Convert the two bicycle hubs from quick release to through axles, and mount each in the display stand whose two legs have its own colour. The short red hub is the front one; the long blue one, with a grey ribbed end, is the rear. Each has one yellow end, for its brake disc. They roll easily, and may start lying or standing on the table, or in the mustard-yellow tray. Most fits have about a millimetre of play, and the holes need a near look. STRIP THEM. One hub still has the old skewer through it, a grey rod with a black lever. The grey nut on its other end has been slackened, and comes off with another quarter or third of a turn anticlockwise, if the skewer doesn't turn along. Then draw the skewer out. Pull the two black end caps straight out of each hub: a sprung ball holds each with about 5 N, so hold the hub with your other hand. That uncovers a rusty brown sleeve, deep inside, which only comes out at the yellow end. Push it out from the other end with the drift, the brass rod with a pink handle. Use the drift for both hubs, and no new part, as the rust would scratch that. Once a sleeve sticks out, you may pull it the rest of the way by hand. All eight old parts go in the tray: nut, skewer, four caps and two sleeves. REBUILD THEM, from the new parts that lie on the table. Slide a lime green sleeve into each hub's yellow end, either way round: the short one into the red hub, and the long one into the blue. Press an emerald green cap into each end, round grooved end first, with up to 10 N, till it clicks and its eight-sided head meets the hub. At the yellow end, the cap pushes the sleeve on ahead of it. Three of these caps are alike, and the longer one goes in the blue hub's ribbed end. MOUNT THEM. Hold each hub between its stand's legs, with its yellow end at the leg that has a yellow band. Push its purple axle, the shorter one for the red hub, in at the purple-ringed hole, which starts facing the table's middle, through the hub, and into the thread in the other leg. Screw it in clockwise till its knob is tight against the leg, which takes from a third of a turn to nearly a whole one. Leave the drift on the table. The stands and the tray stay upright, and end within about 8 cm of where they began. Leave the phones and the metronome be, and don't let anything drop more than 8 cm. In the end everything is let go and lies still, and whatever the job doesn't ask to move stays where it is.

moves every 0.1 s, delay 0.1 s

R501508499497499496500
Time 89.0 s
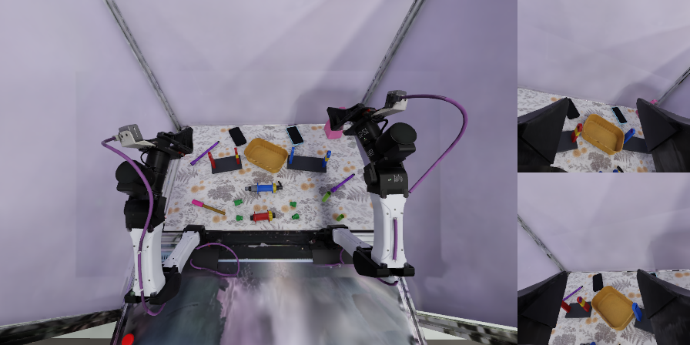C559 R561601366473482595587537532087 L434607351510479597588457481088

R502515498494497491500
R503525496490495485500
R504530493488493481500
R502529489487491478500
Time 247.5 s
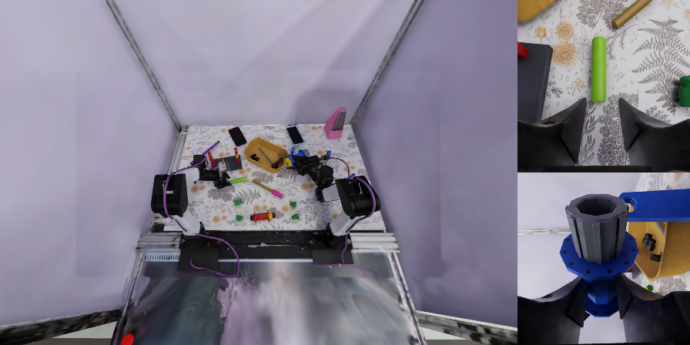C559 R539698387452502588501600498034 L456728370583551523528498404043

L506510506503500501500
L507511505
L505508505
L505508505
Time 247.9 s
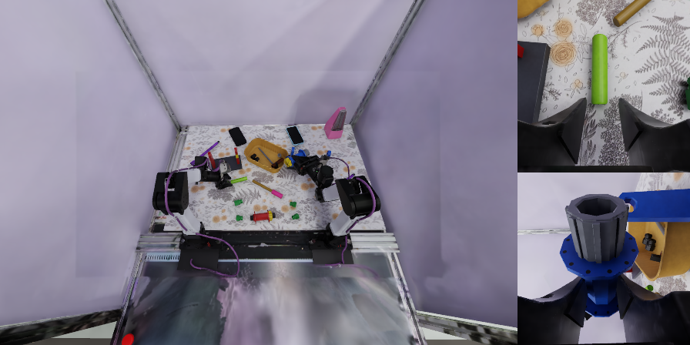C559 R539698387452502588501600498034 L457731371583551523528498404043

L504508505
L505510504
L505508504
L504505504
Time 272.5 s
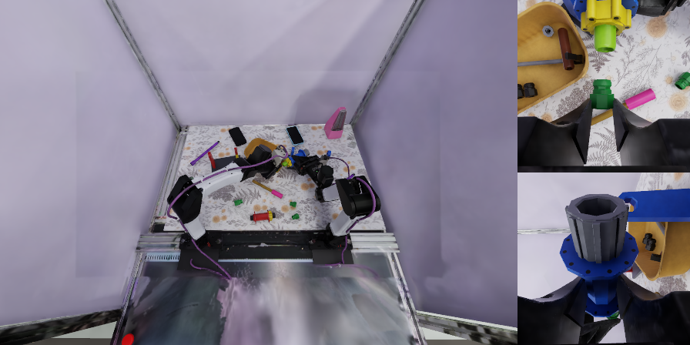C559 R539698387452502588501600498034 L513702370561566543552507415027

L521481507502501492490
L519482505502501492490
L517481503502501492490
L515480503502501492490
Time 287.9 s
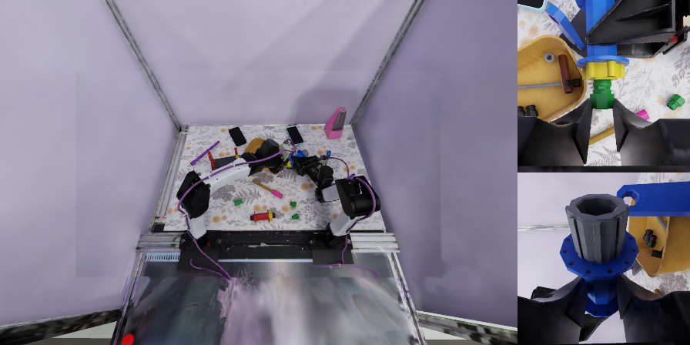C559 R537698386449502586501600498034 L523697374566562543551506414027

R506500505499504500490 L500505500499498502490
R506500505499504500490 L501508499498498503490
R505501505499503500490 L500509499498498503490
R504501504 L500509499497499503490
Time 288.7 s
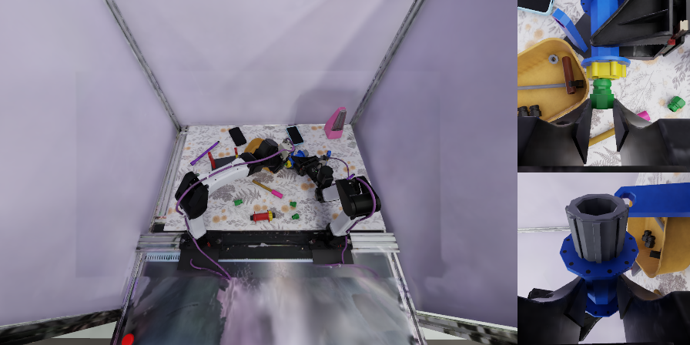C559 R538698386451503587501600497034 L523695375566560545552507415027

R501498502 L499509499497499502490
R501497502 L500509499497500502490
R501497502 L500508499
R501498501 L500506499
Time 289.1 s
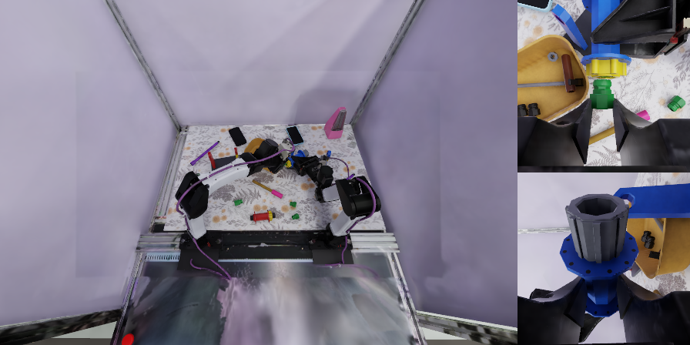C559 R538698386451503587501600497034 L522697375565562544553506415027

hold
hold
L501497501
L501497501
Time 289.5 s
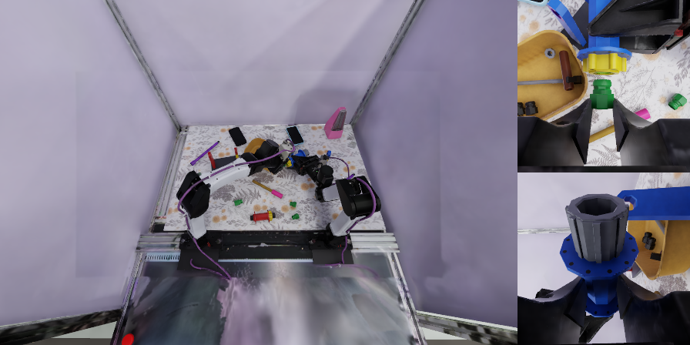C559 R538698387451503587501600497034 L522698375564563544553505415027

L500498501
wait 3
L503500500
L506500502
L508500504
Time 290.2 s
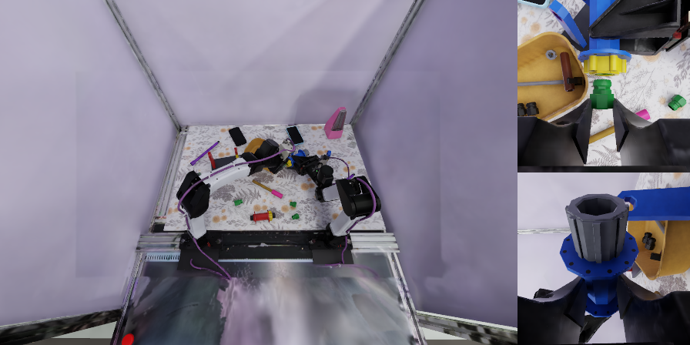C559 R538698387451503587501600497034 L523697375564563544553505415027

L507501503
L504502501
R498500499 L502502499
R498500499 L502501499
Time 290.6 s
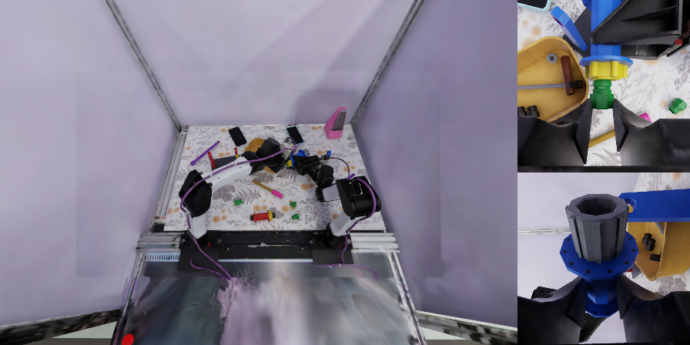C559 R539698387452503588501600497034 L524697376564563544553506415027

R498500499 L502501499
R498500499 L502501499
L502501499
L502501499
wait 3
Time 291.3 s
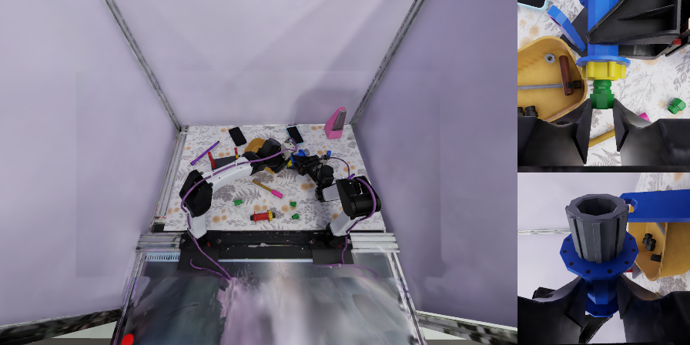C559 R539697387452502588501600498034 L525698376564563543552505415027

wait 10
L502498501
L503498502501501499490
L503498502
L503499502
L503499501
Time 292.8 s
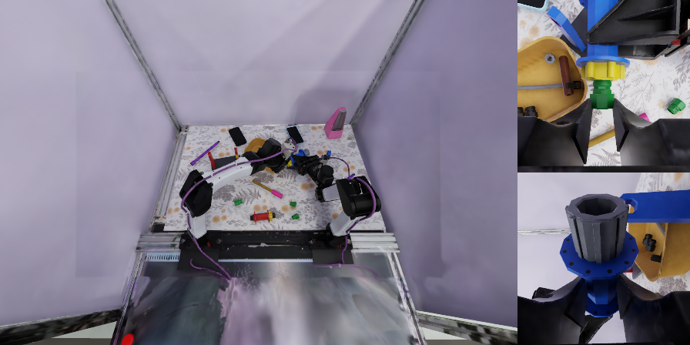C559 R539697387452502588501600498034 L525698376564563543552505415027

L503499501
L503499502
L503499502
L503499502
L502499501
L502499501
L502499500
L502499500
L502499500
L502499501
L502499501
L502499501
hold
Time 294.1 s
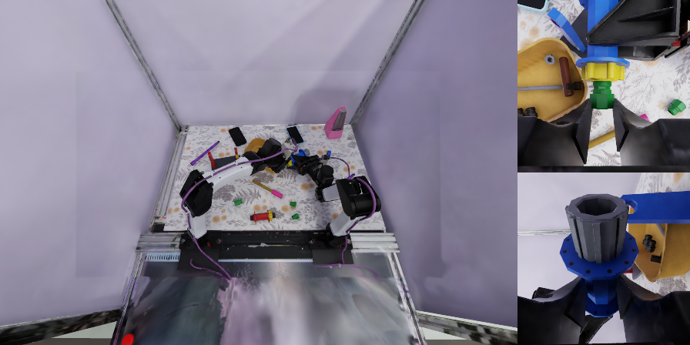C559 R539697387452502588501600498034 L525698376565563543552505415027

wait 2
L502499501
L504499503
L505499503
L506499504
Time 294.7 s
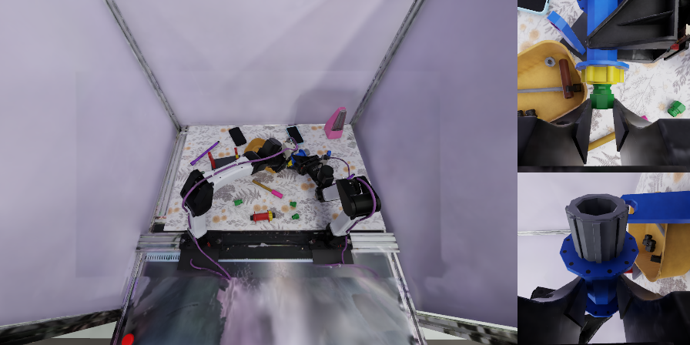C559 R539697387452502588501600498034 L526697376565562543552505415027

L505499503
L506499504
L505499503
L505499503
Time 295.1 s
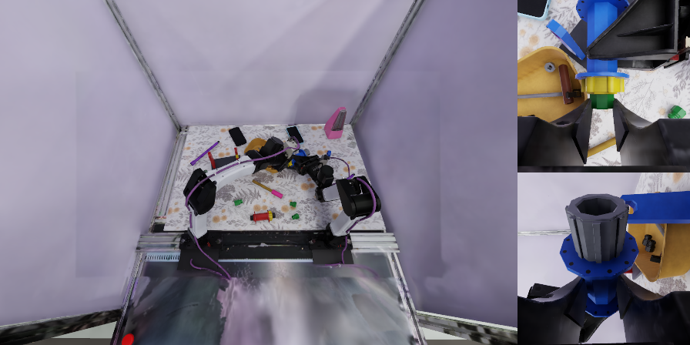C559 R539697387453503588501600498034 L528698378566562543551505414027

R498500499 L506498504
R497500498 L508498505
R496500498 L509498505
R495500497 L510498505
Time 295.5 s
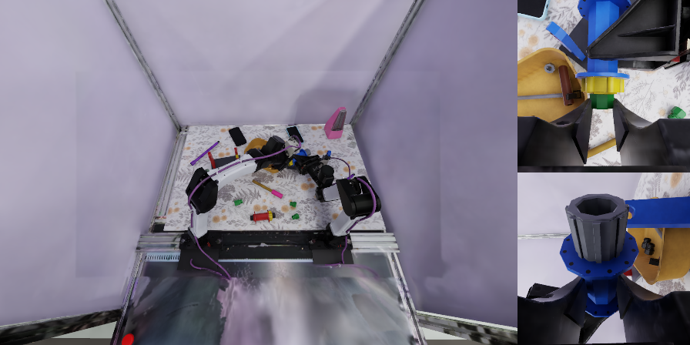C559 R540698388455503589501600497034 L529698379565563542551505414027

R494499496501496500490 L511497506
R492498495501496500490 L512497506
R491498494501495500490 L512496506502500498490
R489498493501494500490 L512496506502500498490
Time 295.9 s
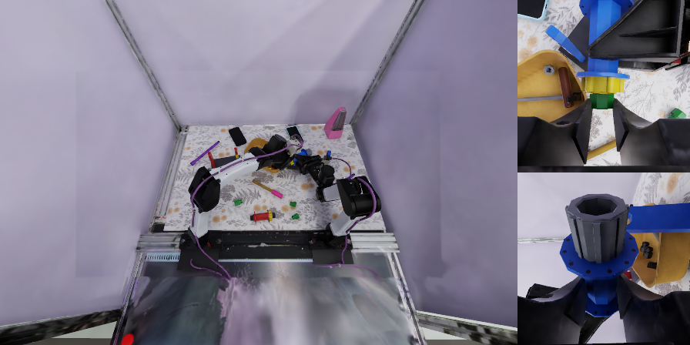C559 R542698389457504590501600497034 L530698380564564542551505414027

R488498493501493500490 L511495505503500497490
R487497492502493500490 L511495504503500497490
R486496492502493500490 L510495504503499497490
R486496492502493500490 L510494504503499497490
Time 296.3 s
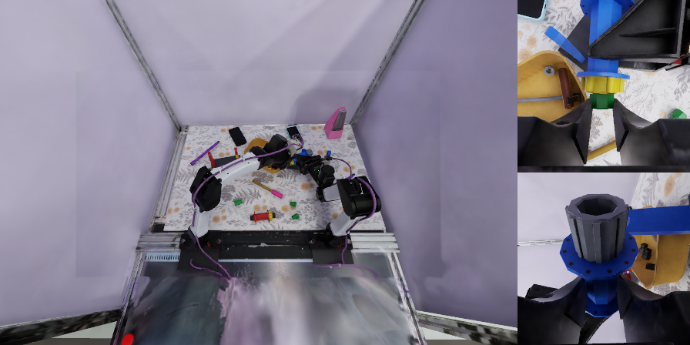C559 R543698389458504591501600496034 L531698380564565541551505414027

R486496492502493500490 L510494504503499497490
R486496492502493500490 L510494504503499497490
R486496492502493500490 L510494504503499497490
R486496492502493500490 L510495504503499497490
R486496492502492500490 L503495501503499497516
R486496492502492500490 L496495498502499497516
R486496492502492500490 L492495496502499497515
R489496494502495500490 L487498491
R490495494502495501490 L479497486
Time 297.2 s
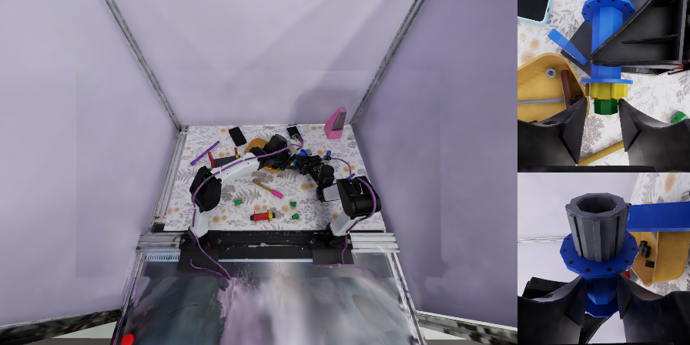C559 R541699388456505590502600496034 L531698381565563542551506414042

R493495496502497501490 L473497482
R498495498 L465498477500500498508
R505496502 L458500473500500499508
R511498506501505501490 L458501475499500500506
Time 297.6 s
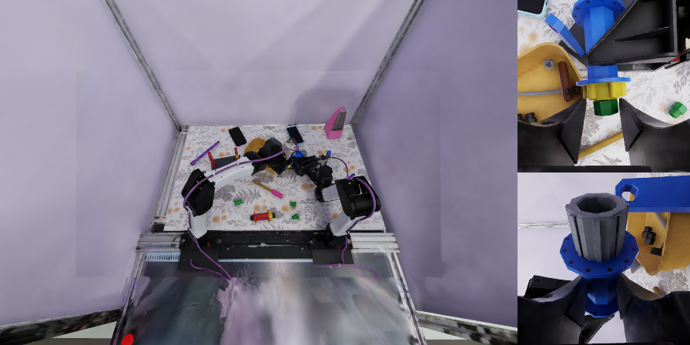C559 R535698385447503585502600498034 L525699376566562543550505414047

R514501509499508501490 L456503477499501501500
R513504508498507500490 L456508476499502501500
R512505508498507500490 L451517472497503502500
R510505506498506500490 L460516476497503502500
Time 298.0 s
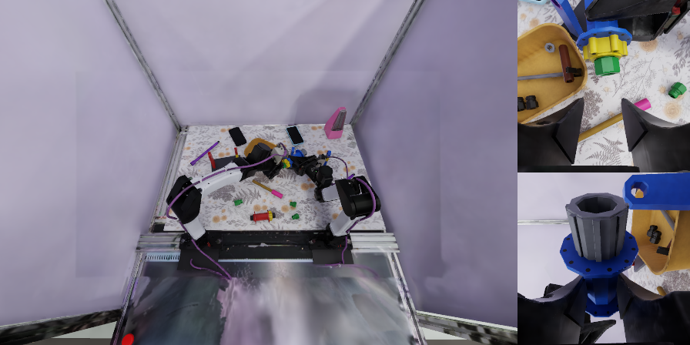C559 R536696385447500585501600500034 L515699370568560542550506413050

R507505504498504500490 L462515476497503502500
R503505502 L463517475497504502500
R501505500 L455524470496505502500
R500505500 L462520475496504503500
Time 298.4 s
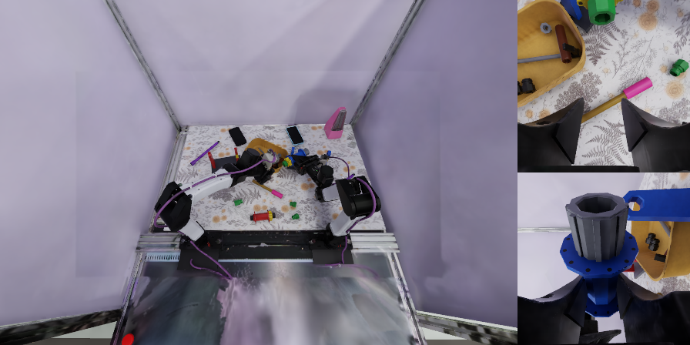C559 R538696387451500587501600500034 L505702365569560540547505412050

R492505495498499499490 L463520475497504502500
R485505492497499498490 L464522473497505502500
R479505488497498498490 L456530467495506503500
R480502489498498498490 L463526472495505503500
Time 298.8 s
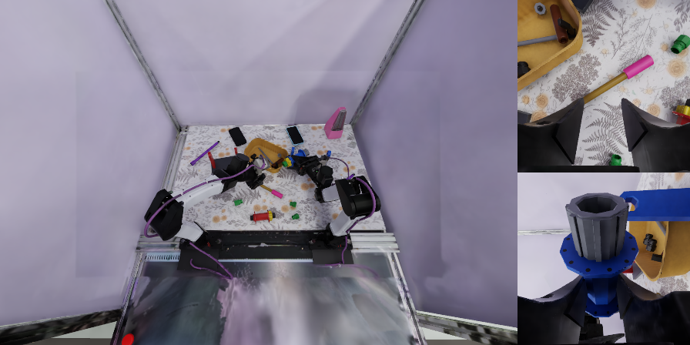C559 R537698386452503588501600497034 L496706360571560538544505410050

R480496488 L465524473496506502500
R481492489502500498490 L464527470495507502500
R478490487502500498490 L457533465494507503500
R481490488502499498490 L465528469494506503500
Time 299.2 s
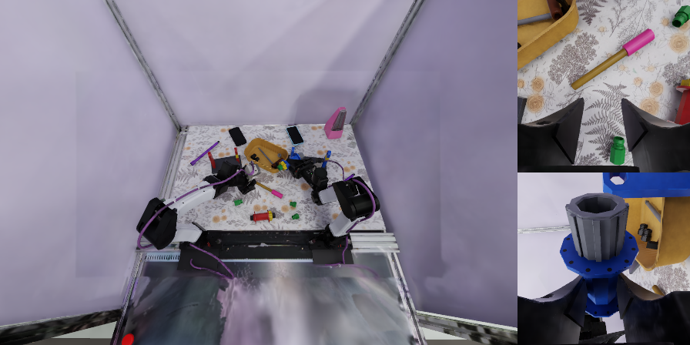C559 R531700383451507587503600494034 L486711356572560535541505409050

R490491493509499486490 L467527466494507503500
R497492497515500476490 L467530464493507503500
R500493499519499469490 L463534462491506504500
R499492499520498469490 L465533462490506504500
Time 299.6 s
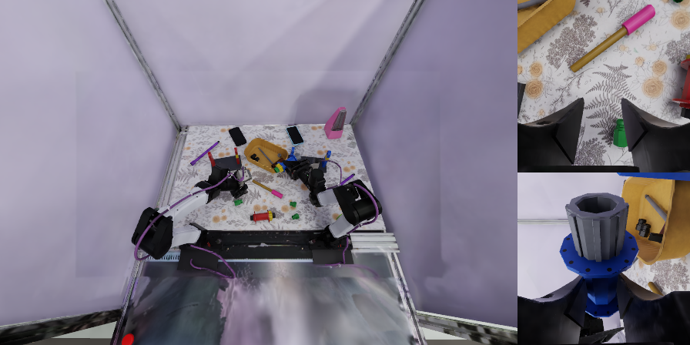C559 R528700381451508587514599499034 L477714352574558534538507408050

R497492499516498476490 L476528466490506504500
R496491500516497476490 L479527466490506503500
R495489500516497477490 L481527465489505503500
R494486500517497477490 L480527466489504503500
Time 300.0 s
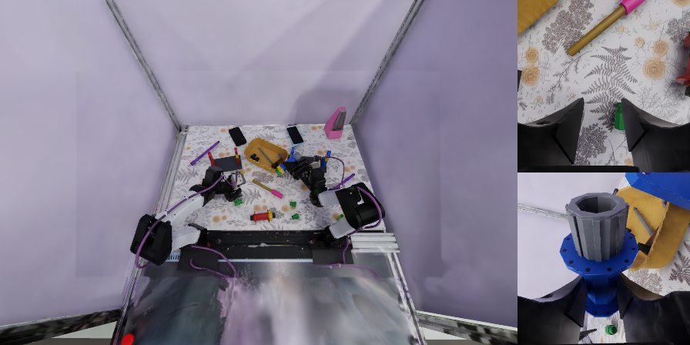C559 R529702381452510587537592510034 L471717350574558532534508406050

R494483501517497480490 L482525467489504503500
R494482502516497482490 L484524468489503503500
R495482502515497483490 L485524467488503502500
R495481503515497484490 L485524467488503502500
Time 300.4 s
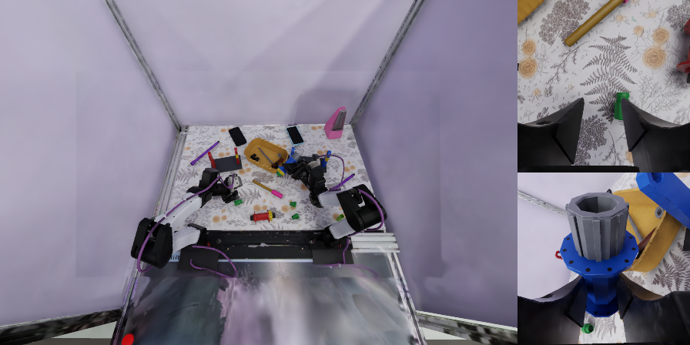C559 R529703380452511587553583519034 L468718348575559531533509406050

R494479503515497485490 L485523467488503502500
R493479503513497489490 L488522468488502502500
R493478503522496473490 L491521469488502502500
R493477504531495457490 L493520470488502502500
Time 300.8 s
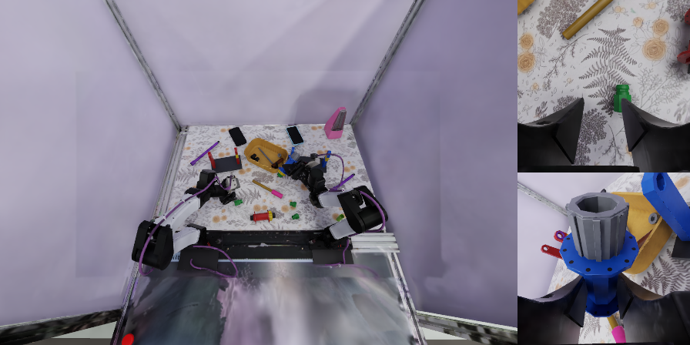C559 R529704380452511587564573526034 L465720347575559531532509406050

R493476504539494442490 L494520471488502501500
R494475506544494435490 L494520472487501501500
R497475508546495431490 L494520472487501501500
R499476509546495429490 L494517475488500502500
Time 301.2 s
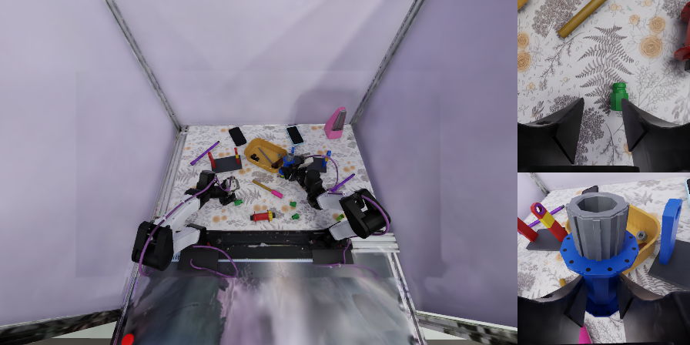C559 R528704378450511586585524546034 L465721345575560529530508405050

R500475509547496428490 L496511481491500501500
R500474510548496428490 L497506488494500501500
R500474509548495428490 L498504493496500501500
R499476509548495428490 L499503497
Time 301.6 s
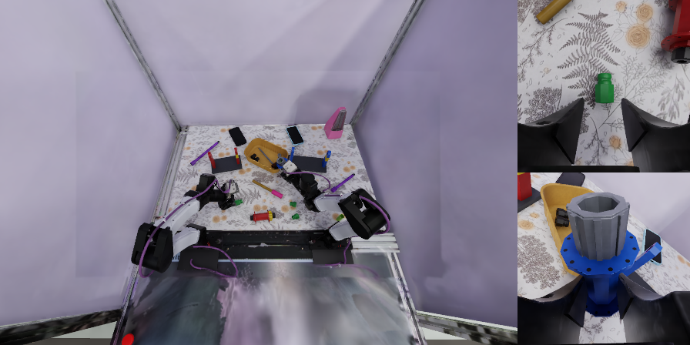C559 R528703378450512586572450549034 L464724340574562524530501405050

R499477508548495428490
R498478505548495428490
R498479502537496448490
R497479500526497467490
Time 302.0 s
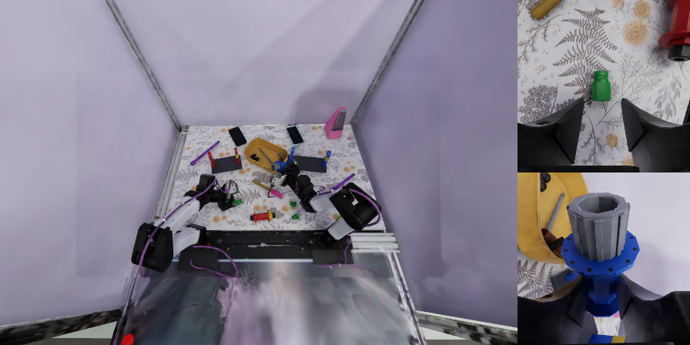C559 R528703381451512586518404523034 L464724339574563523530499405050

R496478499517498484490
R495479499512498493490
R495484499508499496490 L500499502
R495486498506498498490 L500499502
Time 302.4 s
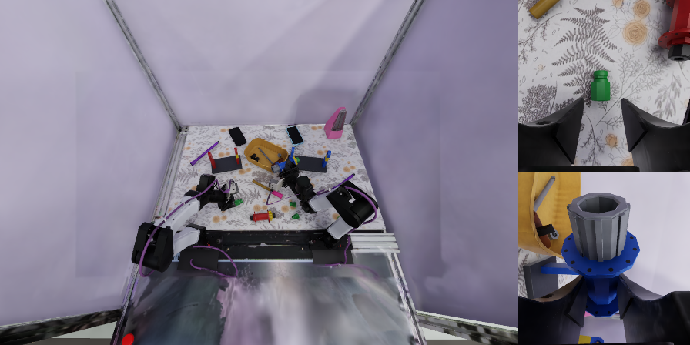C559 R528701381452510587498401510034 L464725339574563522530499405050

R495489498505499499490 L500498502
R497490499504499501490 L500498502
R498492500 L500498502
R499495501 L500498502
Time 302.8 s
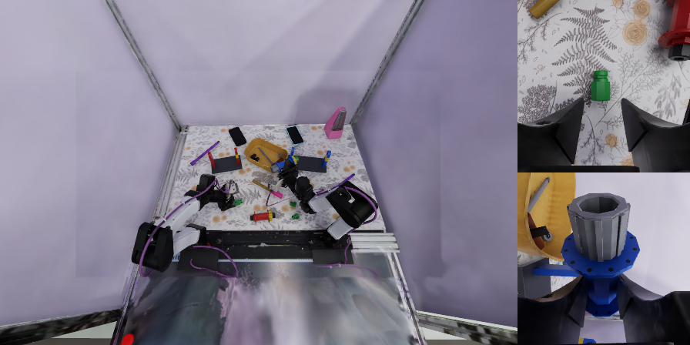C559 R527698380451507587495400506034 L464725339574563522530499405050

R500498501 L500498502
L500499502
L500498502
L500499502
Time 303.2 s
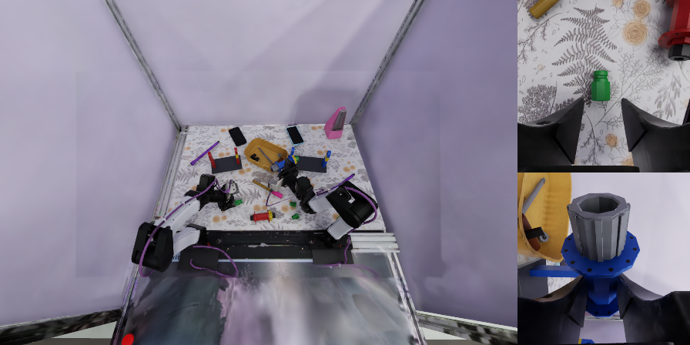C559 R527698380451506587496400505034 L464725339574563523530499405050

L500499502
L500499502
L500499502
L500499502
L500499502
L500499502
L500499502
L500499502
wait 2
L503507502
L505513503501501500500
L505514502
L504518498
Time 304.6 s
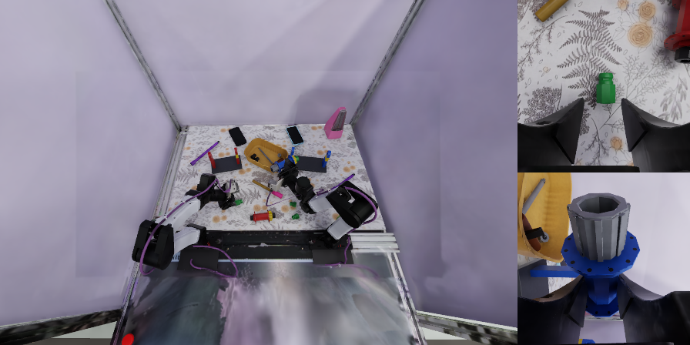C559 R527698380451506587497400505034 L464725341574563524530501405050

L504519494
L504521492
L503520492
L502516493
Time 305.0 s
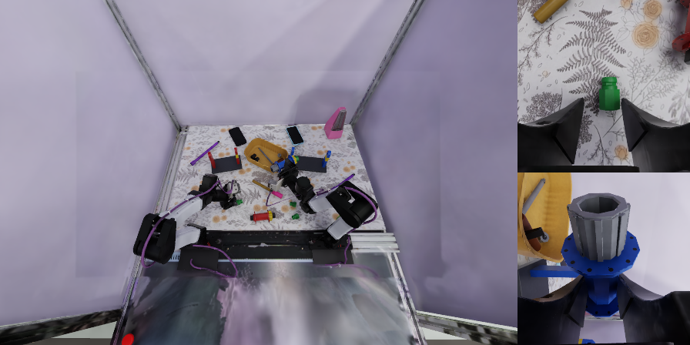C559 R527698380451506587497400505034 L466729342574562524529502404050

L501515493
L502516492
L502518491497499500500
L501516490496499500500
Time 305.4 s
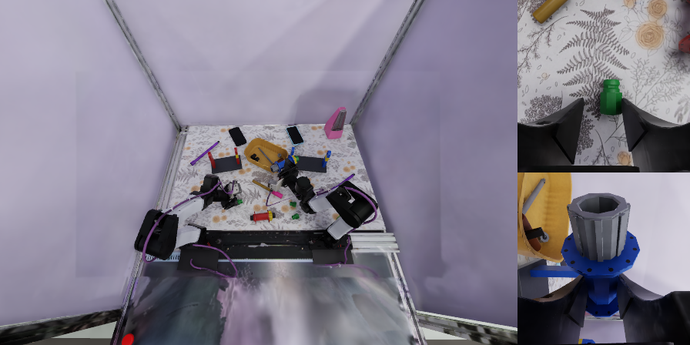C559 R527698380451506587497400505034 L466731343574562525529503404050

L500512490497499500500
L500509491497500500500
L499509490496500500500
L499510489496500501500
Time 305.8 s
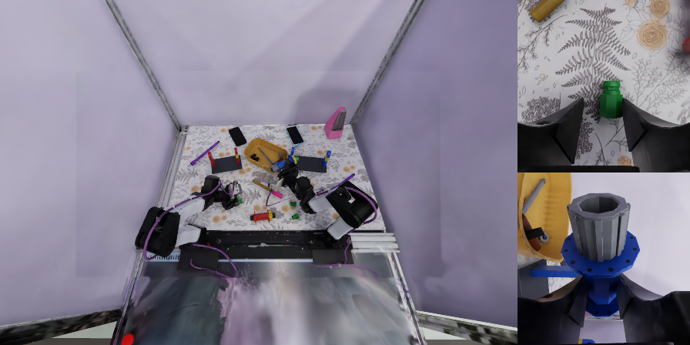C559 R527698380451506587497400505034 L467732344575562526530504405050

L499510488496500501500
L499509489496500500500
L499505493
L500501498
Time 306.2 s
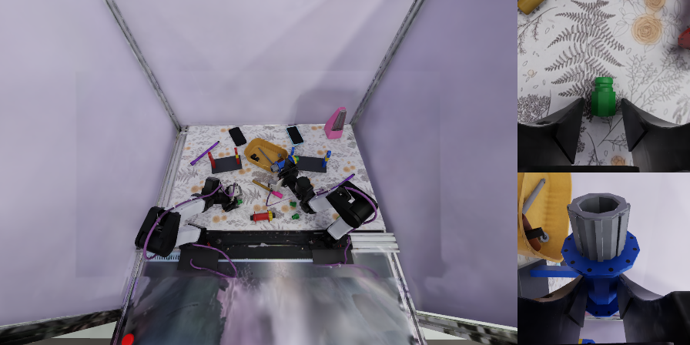C559 R527698380451506587497400505034 L466734341574563524530501405050

hold
hold
L500500500500500500460
L500500500500500500460
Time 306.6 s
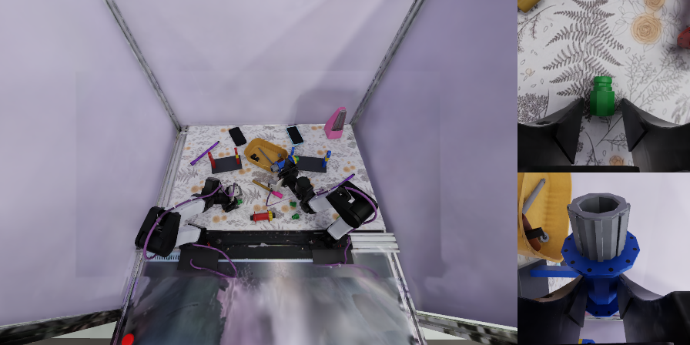C559 R527698380451506587497400505034 L466734341574563524530500405044

L500500500500500500462
L500500500500500500474
L500500500500500500474
L500500500500500500474
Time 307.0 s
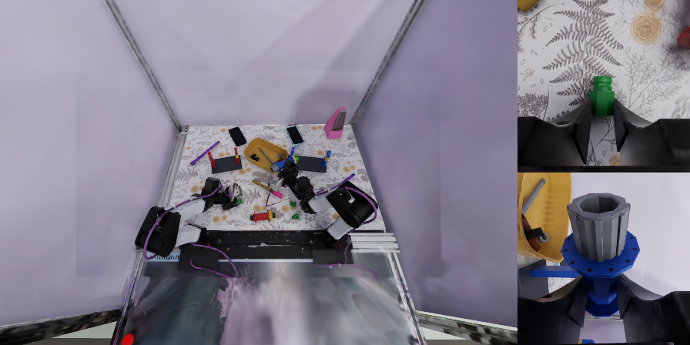C559 R527697381451506587497400505034 L466734341574563524530500405027

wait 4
L500491500
L501483500
L510469506499499499490
L519455514498497499490
L533444526497495498490
L539442532495492498490
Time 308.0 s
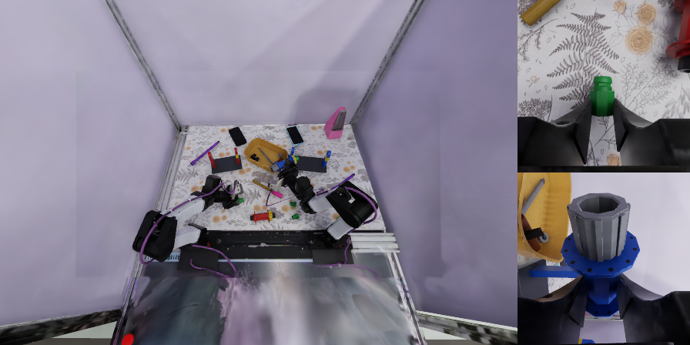C559 R527697381451506587497400505034 L471725343575562523530499405027

L542446533493490498490
L542451533490488499490
L543453533490487499490
L544452534491487498490
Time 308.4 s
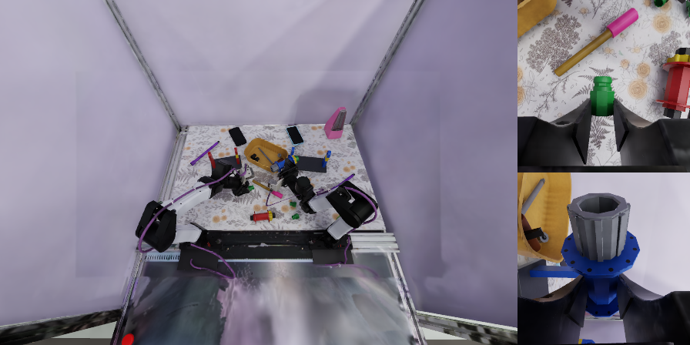C559 R527697381451506587497400505034 L484712352576561524534493406027

L538460529493489498490
L529470523495491499490
L520480517496492500490
L514484513498494501490
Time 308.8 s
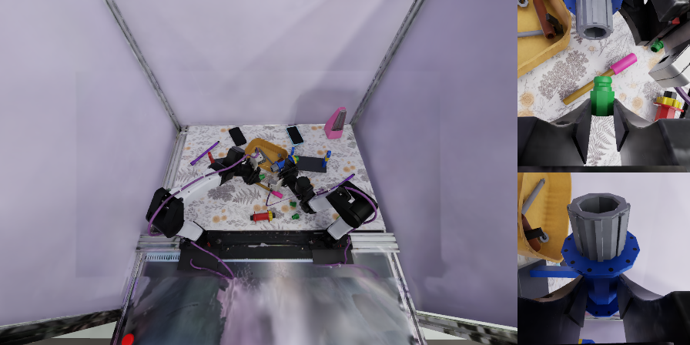C559 R527697381451506587497400505034 L496702360575561525541486410027

L513486512500496500490
L512486511501497500490
L512487511502497500490
L512487511502498500490
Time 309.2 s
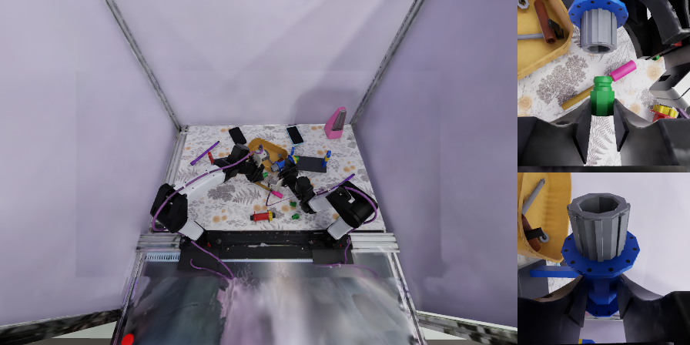C559 R527697381451506587497400505034 L500701362574562526544483412027

L512486511503498500490
L512486512503499499490
L511486512503499499490
L510486510503499499490
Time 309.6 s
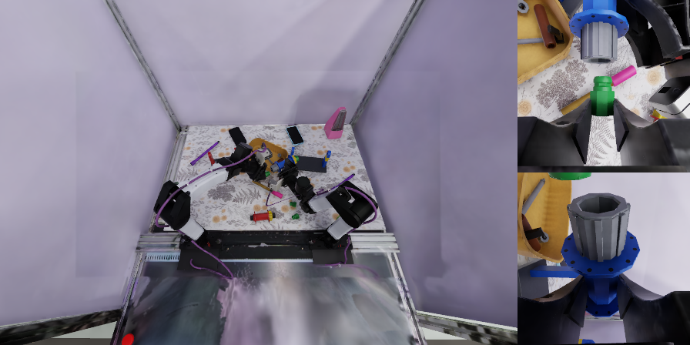C559 R527698381451506587497400505034 L502701363574563526545483412027

L508486509503499499490
L506485507504499499490
L505485507504499499490
L504486507504499499490
